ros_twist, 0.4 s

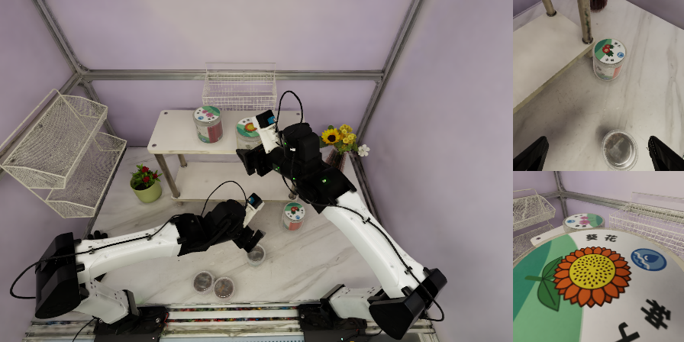R 338 -65 420, 75 60 -29, 62 -78 0, 83. L 227 -61 187, 48 -55 -68, -75 -66 0, 92. Camera -133 -60 885, 64 -2 -77, -2 -100 1

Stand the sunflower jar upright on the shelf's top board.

right_twist: {linear: {x: 0.110, y: 0.003, z: -0.004}, angular: {x: -0.01, y: 0.00, z: -0.47}}
right_gripper: {position: 0.079}
left_twist: {linear: {x: 0.043, y: -0.099, z: -0.073}, angular: {x: 0.01, y: 0.00, z: 0.09}}
left_gripper: {position: 0.093}
